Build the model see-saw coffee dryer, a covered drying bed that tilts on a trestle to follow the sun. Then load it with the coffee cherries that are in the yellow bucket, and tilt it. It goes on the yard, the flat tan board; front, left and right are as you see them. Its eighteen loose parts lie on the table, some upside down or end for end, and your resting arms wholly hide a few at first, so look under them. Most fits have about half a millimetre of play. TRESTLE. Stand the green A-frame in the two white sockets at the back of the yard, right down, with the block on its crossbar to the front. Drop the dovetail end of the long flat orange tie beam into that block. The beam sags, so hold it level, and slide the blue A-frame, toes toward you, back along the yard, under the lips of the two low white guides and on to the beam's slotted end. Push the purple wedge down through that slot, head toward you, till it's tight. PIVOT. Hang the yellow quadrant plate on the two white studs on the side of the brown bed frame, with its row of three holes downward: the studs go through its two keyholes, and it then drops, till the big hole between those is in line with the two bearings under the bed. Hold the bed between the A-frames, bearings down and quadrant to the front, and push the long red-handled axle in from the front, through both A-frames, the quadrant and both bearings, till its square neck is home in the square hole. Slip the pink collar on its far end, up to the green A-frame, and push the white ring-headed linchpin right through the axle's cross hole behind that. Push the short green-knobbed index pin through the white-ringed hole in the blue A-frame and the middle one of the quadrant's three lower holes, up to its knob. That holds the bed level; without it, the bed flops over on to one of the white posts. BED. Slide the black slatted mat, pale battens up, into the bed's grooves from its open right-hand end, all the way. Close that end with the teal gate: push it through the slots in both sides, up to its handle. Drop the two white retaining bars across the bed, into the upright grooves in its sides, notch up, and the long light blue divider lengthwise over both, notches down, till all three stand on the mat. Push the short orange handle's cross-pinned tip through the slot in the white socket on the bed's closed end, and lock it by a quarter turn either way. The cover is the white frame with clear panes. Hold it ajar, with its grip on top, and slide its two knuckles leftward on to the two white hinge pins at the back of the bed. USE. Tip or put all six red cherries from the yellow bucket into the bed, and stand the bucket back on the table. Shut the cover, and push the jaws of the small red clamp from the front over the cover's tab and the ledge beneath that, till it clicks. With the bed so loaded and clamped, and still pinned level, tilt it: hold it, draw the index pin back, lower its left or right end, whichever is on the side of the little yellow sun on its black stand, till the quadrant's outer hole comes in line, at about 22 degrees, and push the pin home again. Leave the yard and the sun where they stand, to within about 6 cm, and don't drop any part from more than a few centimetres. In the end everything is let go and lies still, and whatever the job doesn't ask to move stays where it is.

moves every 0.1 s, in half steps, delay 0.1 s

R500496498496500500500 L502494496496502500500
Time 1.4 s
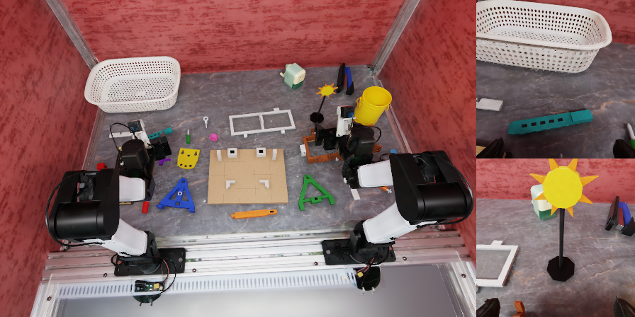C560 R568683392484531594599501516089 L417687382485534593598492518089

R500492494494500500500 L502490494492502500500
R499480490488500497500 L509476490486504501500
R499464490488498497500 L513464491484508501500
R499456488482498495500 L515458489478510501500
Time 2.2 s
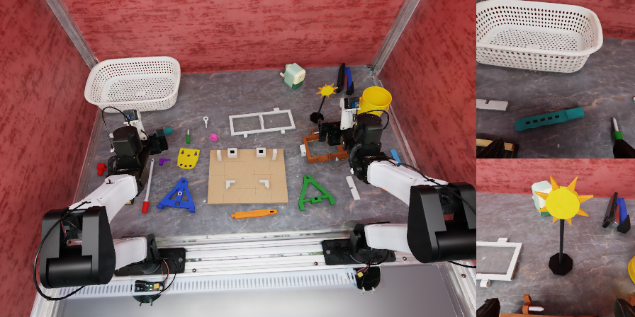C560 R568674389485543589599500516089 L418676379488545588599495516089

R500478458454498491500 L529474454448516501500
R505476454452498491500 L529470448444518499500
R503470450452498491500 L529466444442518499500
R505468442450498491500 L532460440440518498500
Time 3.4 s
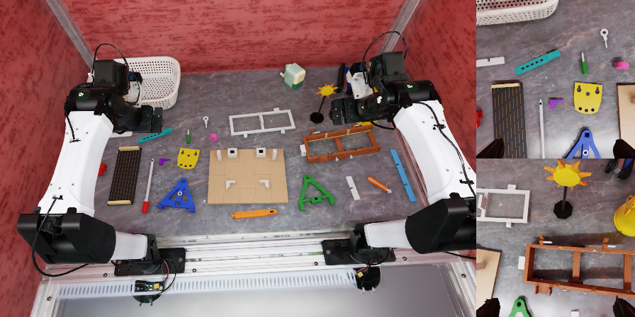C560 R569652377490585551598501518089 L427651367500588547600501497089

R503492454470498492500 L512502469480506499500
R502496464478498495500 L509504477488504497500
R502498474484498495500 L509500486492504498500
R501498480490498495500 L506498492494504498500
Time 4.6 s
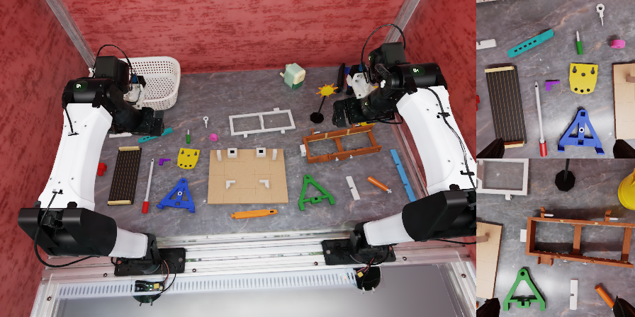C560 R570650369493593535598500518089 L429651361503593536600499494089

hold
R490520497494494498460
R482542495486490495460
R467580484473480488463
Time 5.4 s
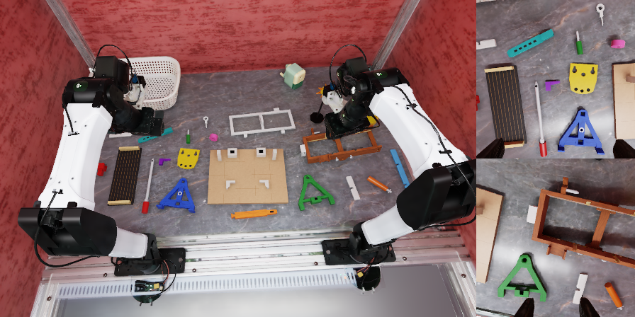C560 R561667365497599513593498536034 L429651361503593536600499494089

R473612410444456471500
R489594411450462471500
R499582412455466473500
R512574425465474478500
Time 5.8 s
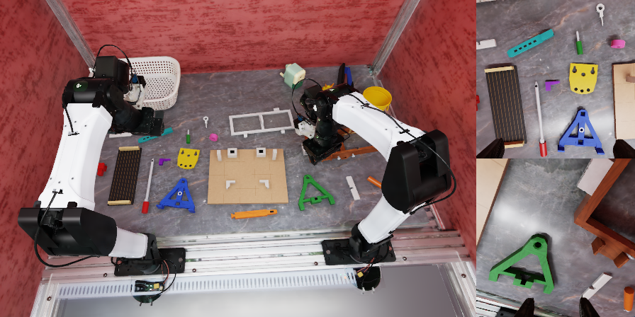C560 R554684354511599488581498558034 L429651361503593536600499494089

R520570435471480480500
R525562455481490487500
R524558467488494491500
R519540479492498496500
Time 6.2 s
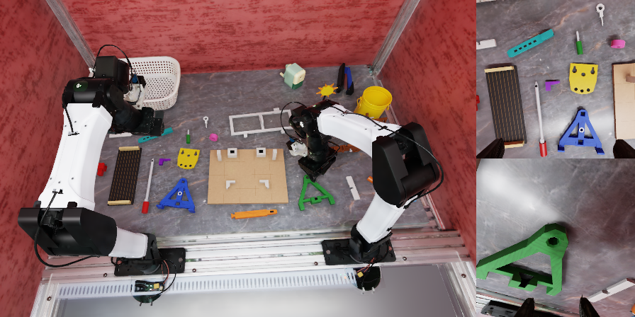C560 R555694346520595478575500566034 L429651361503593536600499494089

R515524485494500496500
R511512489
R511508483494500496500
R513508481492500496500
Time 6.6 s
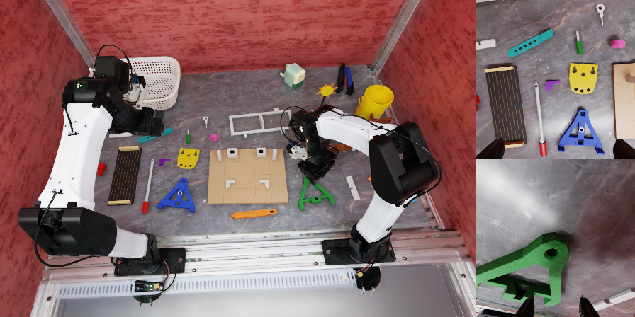C560 R555698345521595478574499567034 L429651361503593536600499494089

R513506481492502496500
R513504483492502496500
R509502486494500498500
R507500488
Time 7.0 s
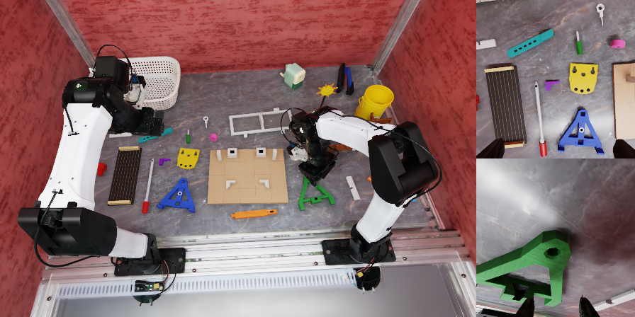C560 R556698344522595477574499567034 L429651361503593536600499494089

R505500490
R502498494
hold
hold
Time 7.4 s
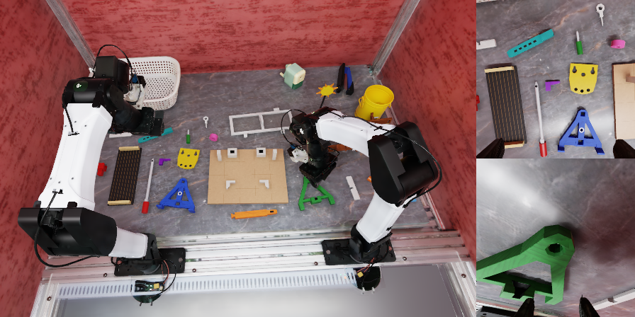C560 R557699343522594476574500568034 L429651361503593536600499494089

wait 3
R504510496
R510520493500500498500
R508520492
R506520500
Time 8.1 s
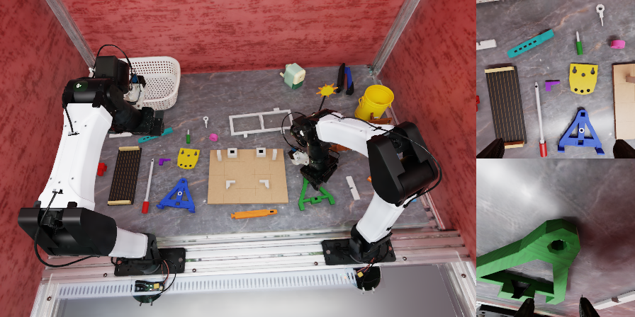C560 R558700341524593473574501568034 L429651361503593536600499494089

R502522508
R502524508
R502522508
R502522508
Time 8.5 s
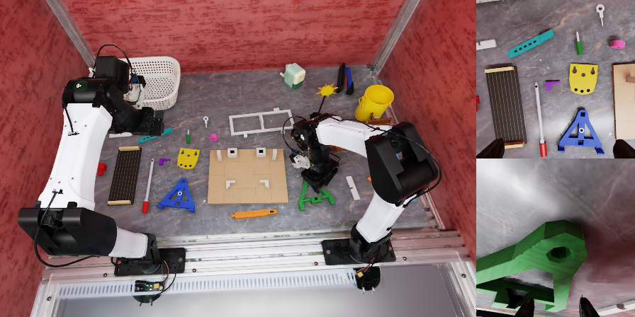C560 R559703340524593473574501568034 L429651361503593536600499494089

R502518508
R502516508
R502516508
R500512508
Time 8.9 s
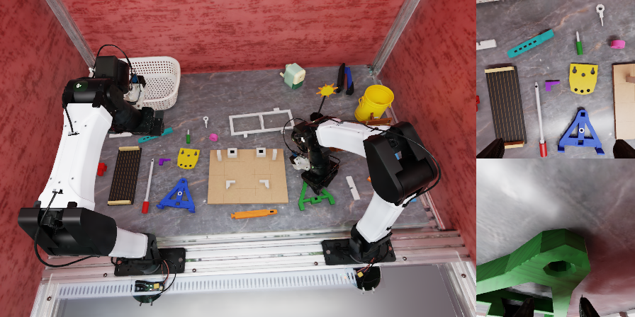C560 R559705339524593473574500568034 L429651361503593536600499494089

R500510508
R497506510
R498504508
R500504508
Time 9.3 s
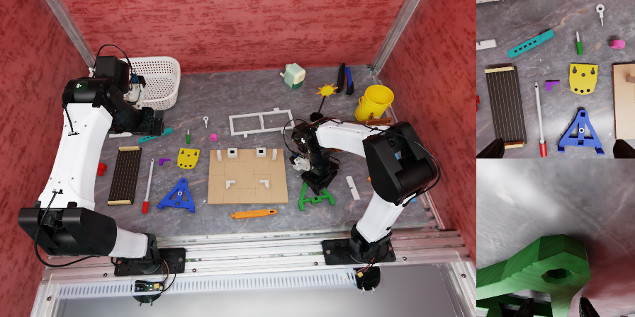C560 R559705339524594474574500568034 L429651361503593536600499494089

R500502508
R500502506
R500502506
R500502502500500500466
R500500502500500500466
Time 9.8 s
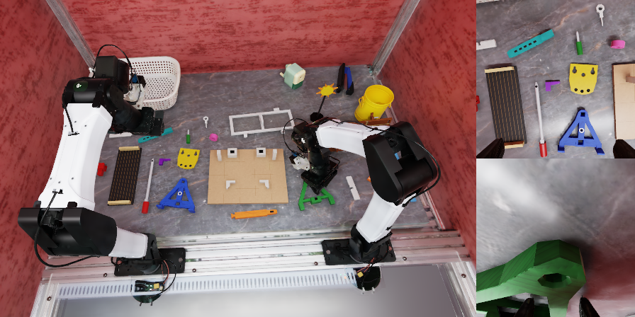C560 R559706340523594475574500568024 L429651361503593536600499494089

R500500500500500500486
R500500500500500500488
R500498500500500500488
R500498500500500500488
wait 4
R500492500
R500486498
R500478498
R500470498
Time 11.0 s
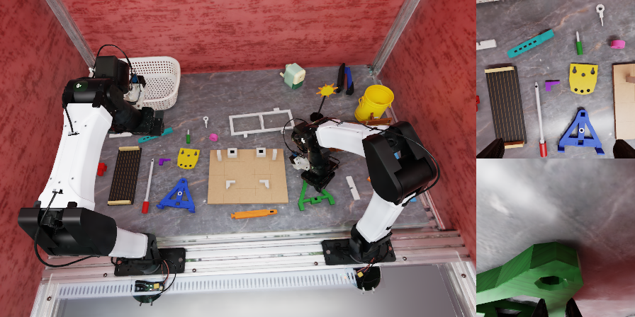C560 R559706340524594475573500568012 L429651361503593536600499494089

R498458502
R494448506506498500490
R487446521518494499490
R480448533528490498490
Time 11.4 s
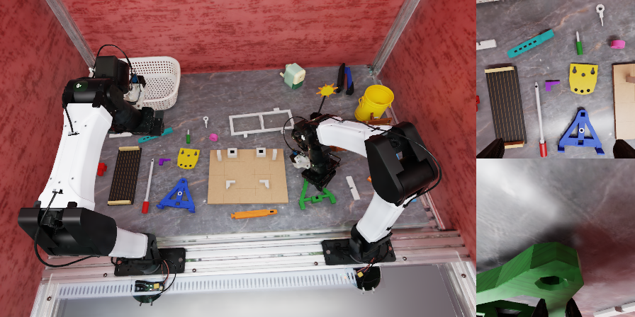C560 R559702341524594475573499568012 L429651361503593536600499494089

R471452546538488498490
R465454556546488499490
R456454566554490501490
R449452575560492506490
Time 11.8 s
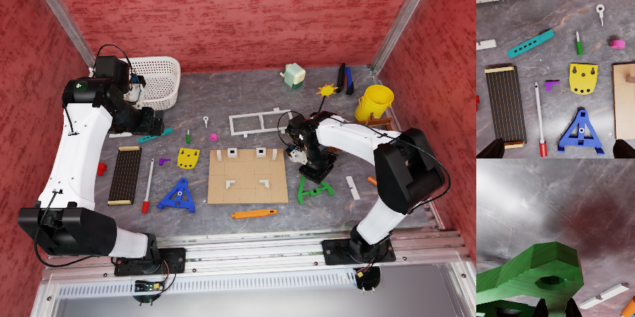C560 R556697345528596490568488573012 L429651361503593536600499494089

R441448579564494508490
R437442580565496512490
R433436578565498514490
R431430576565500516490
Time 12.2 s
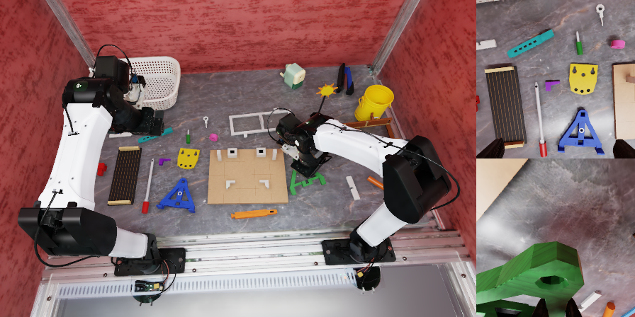C560 R549692353527595515563471572012 L429651361503593536600499494089

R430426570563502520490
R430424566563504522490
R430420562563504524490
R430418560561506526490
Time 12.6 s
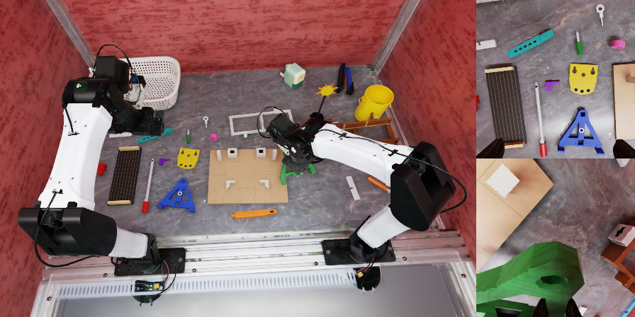C560 R542687358523591535562459566012 L429651361503593536600499494089

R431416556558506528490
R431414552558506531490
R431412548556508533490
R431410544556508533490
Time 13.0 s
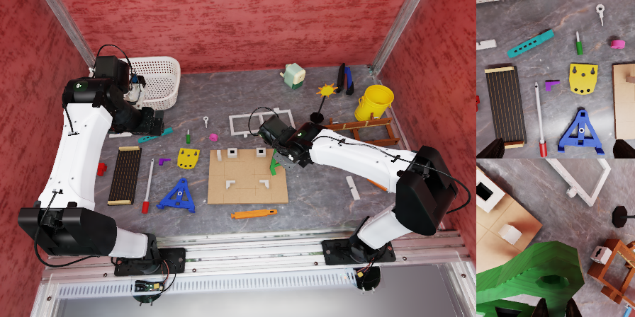C560 R534680364517582555565449556012 L429651361503593536600499494089

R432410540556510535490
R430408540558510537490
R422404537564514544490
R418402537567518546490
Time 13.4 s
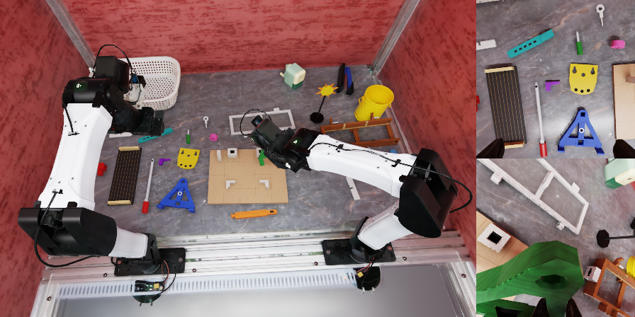C560 R525674367510570570569444546012 L429651361503593536600499494089

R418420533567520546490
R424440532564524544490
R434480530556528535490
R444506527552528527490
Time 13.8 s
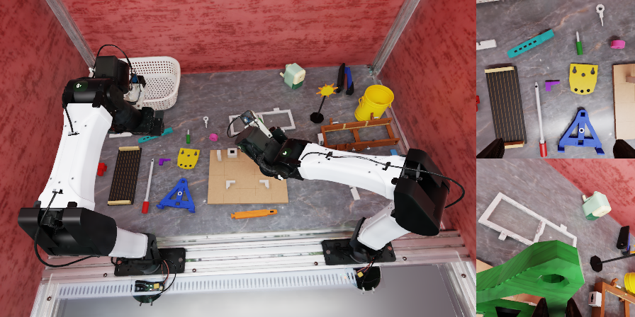C560 R514667370506551586579445527012 L429651361503593536600499494089

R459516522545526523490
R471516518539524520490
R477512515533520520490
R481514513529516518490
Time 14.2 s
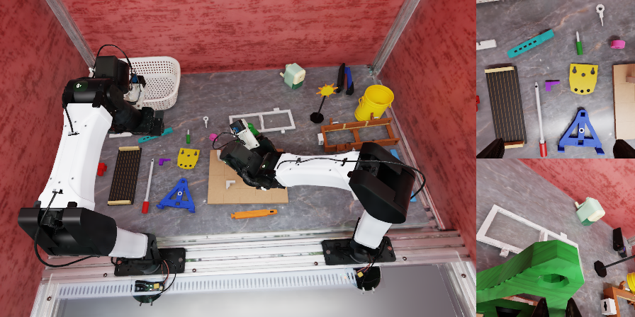C560 R508675373514538591580442512012 L429651361503593536600500494089

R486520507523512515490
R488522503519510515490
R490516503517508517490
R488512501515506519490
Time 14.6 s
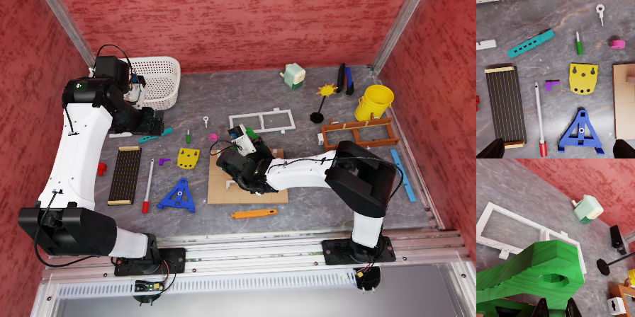C560 R508682374518533593580441506012 L429651361503593536600500494089

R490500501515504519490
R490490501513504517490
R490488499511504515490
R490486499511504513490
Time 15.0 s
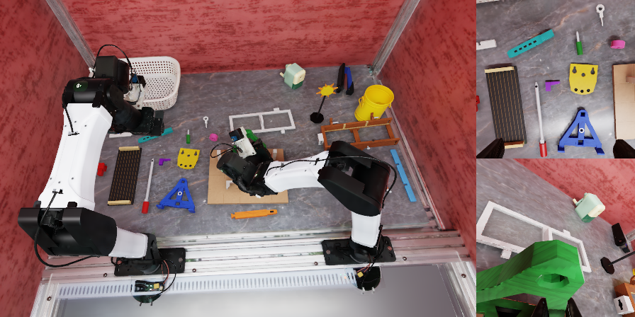C560 R508684374518532593582442504012 L429651361503593536600500494089

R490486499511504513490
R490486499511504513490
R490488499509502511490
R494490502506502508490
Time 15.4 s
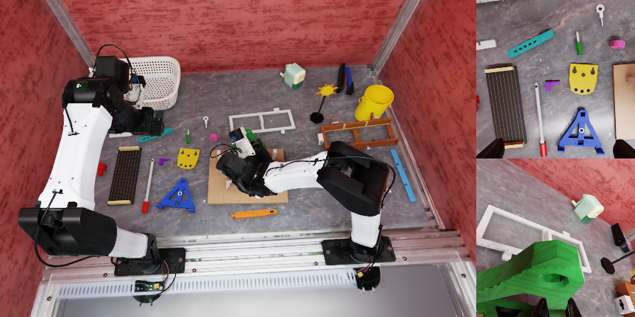C560 R507684374518530594583444502012 L429651361503593536600500494089

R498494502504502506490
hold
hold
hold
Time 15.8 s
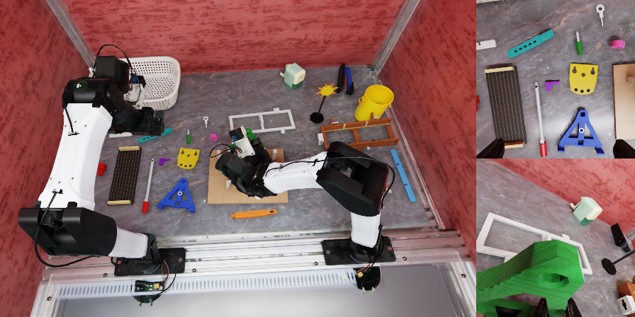C560 R506683374518528594585447500012 L429651361503593536600500494089

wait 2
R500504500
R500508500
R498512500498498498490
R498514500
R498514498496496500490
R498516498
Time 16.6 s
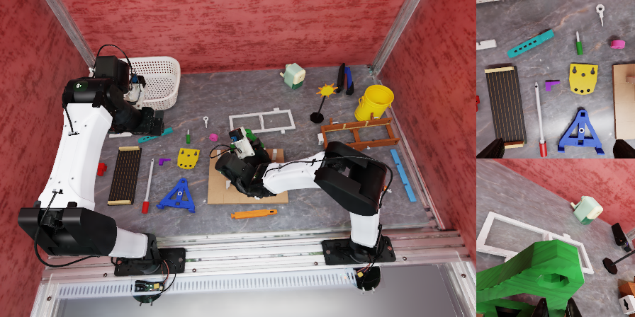C560 R506684375518528594585447500012 L429651361503593536600500494089

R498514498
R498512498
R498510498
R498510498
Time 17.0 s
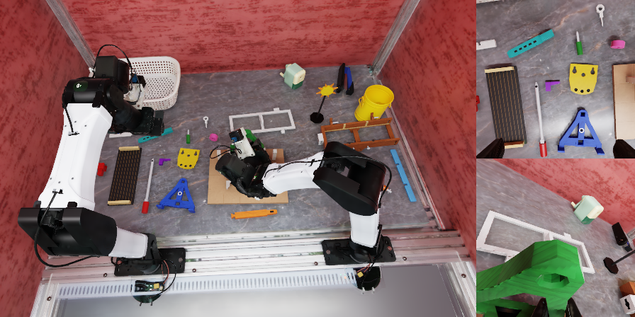C560 R506684374518528594585447500012 L429651361503593536600500494089

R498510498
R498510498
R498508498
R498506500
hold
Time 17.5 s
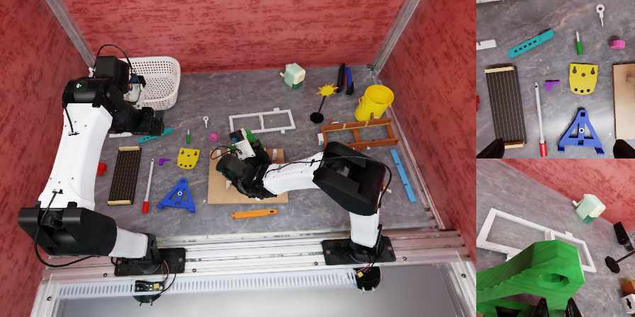C560 R506685374517529594585447501012 L429651361503593536600500494089

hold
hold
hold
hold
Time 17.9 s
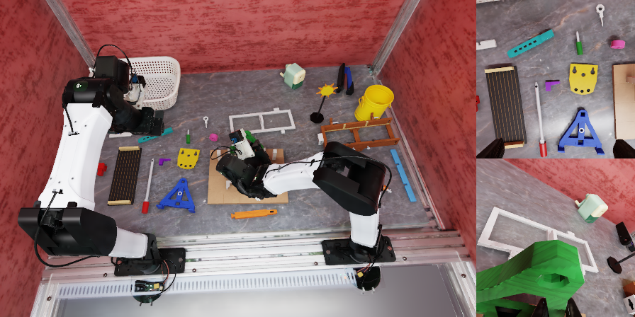C560 R506686374516530594585447502012 L429651361503593536600500494089

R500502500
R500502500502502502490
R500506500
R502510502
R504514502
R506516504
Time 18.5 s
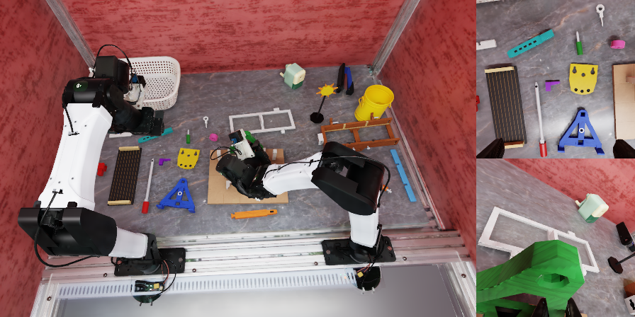C560 R506686374516530594585447502012 L429651361503593536600500494089

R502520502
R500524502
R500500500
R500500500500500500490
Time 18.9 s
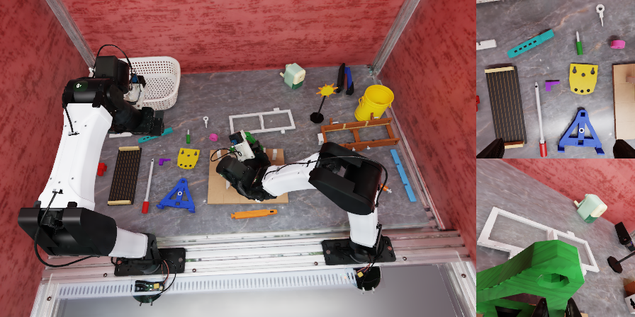C560 R506687374517528594585447501012 L429651361503593536600500494089

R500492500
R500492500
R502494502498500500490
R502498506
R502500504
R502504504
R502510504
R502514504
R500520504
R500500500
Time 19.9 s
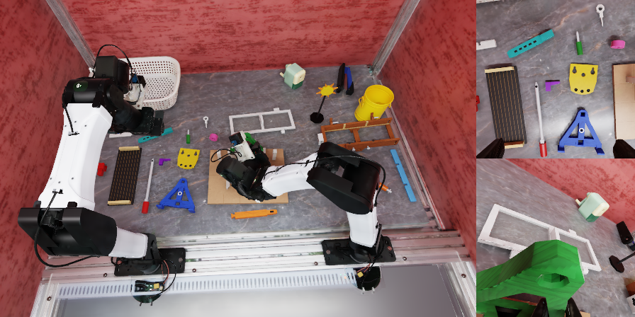C560 R506688374516529594585447501012 L429651361503593536600500494089

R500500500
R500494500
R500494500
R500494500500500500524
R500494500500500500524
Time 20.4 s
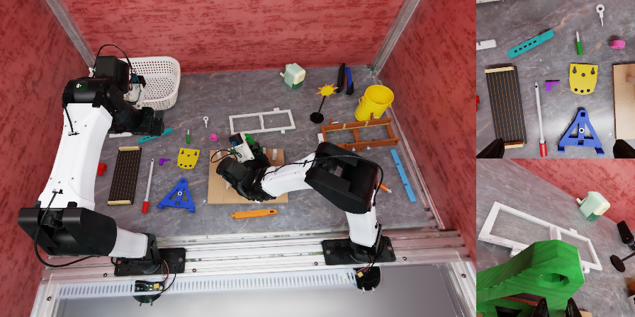C560 R506689374516529594585447502013 L429651361503593536600500494089

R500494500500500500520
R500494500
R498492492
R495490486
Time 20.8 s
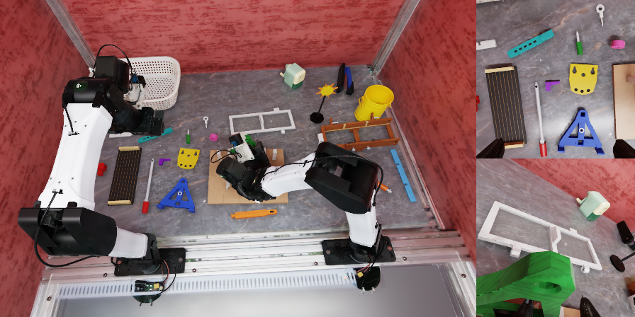C560 R506689374517529594584446502035 L429651361503593536600500494089

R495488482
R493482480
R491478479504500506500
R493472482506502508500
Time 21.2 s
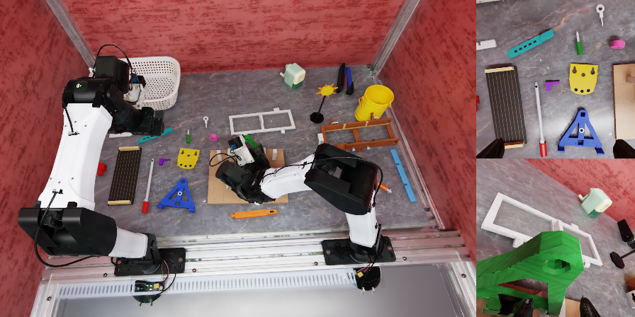C560 R506691372516531594583444504035 L429651361503593536600500494089

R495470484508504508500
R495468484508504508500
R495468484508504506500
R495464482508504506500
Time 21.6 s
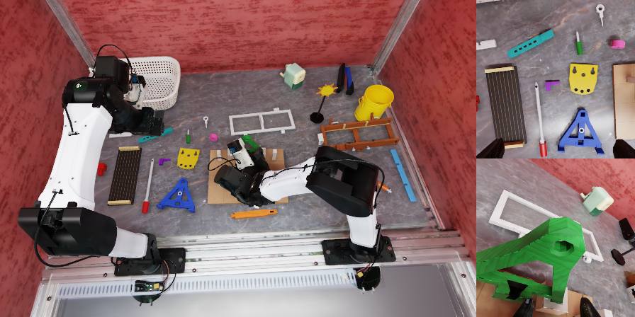C560 R505691369516532594583444505035 L429651361503593536600500494089

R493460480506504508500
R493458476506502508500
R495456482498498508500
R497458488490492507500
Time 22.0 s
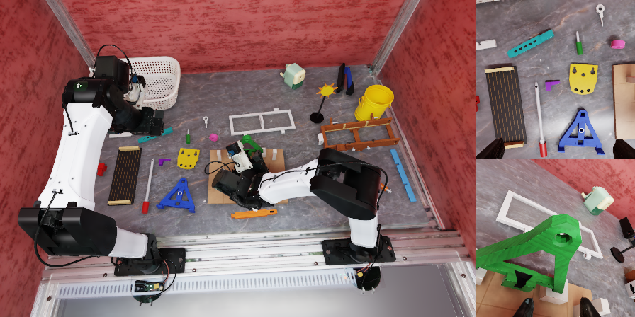C560 R504689365514533593583445506035 L429651361503593536600500494089

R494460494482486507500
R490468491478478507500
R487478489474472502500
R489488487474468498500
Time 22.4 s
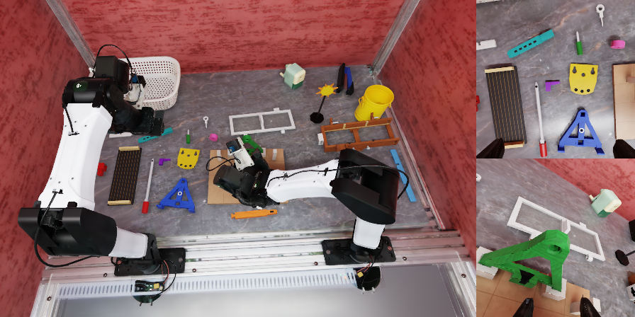C560 R503683363506540591585450516035 L429651361503593536600500494089

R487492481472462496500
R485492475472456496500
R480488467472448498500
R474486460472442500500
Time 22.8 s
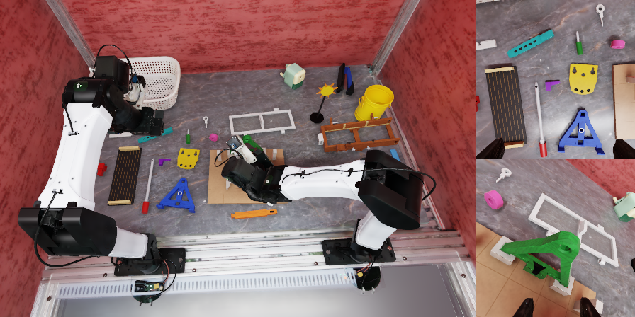C560 R502681361493550586581453534035 L429651361503593536600500494089

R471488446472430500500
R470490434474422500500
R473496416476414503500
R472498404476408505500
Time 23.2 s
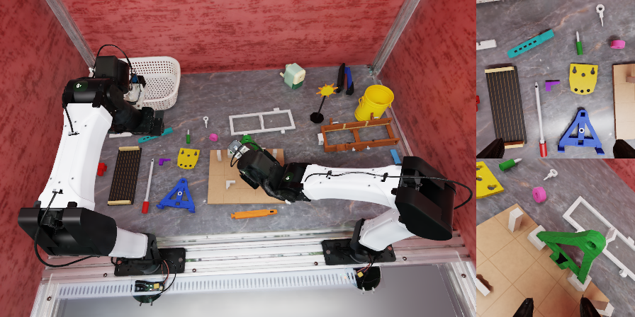C560 R500679353467563570565461565035 L429651361503593536600500494089

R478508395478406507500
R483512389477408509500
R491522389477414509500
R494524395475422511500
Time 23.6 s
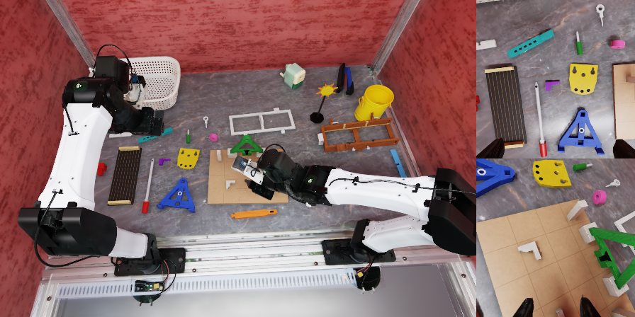C560 R500681339443570543534472590035 L429651361503593536600500494089

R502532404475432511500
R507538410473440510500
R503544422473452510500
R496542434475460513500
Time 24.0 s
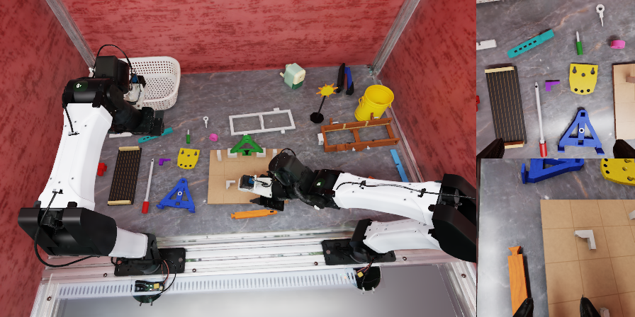C560 R503688327434573515506486599035 L429651361503593536600500494089

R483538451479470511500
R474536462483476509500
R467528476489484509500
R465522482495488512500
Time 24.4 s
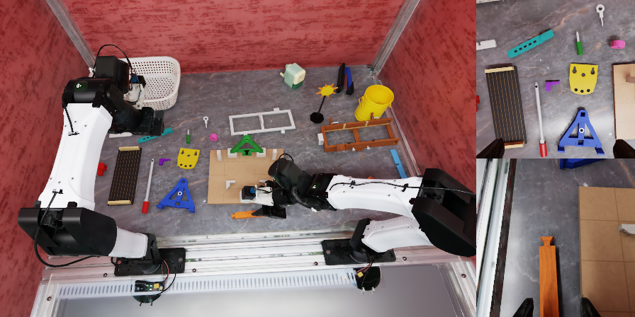C560 R503696320433574499495497600035 L429651361503593536600500494089

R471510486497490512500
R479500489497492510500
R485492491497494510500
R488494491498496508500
